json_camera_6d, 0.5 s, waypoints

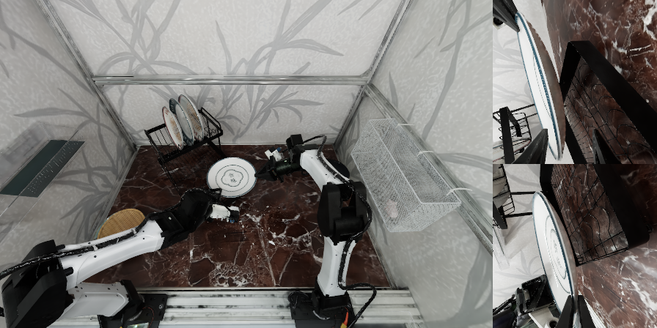R 46 45 777, -87 30 39, 49 59 64, 5. L -106 120 727, 33 -27 91, -22 91 35, 43. Camera 795, 0 -64 -77
{"right": {"position": [0.046, 0.045, 0.777], "rotation": [0.038, -0.750, 0.660, 0.487, 0.590, 0.643], "gripper": 0.005}, "left": {"position": [-0.106, 0.120, 0.727], "rotation": [0.918, 0.315, -0.243, -0.220, 0.911, 0.348], "gripper": 0.043}}

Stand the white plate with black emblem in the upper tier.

{"right": {"position": [0.046, 0.045, 0.777], "rotation": [0.037, -0.750, 0.660, 0.487, 0.591, 0.643], "gripper": 0.000}, "left": {"position": [-0.095, 0.108, 0.737], "rotation": [0.910, 0.318, -0.266, -0.205, 0.902, 0.380], "gripper": 0.000}}
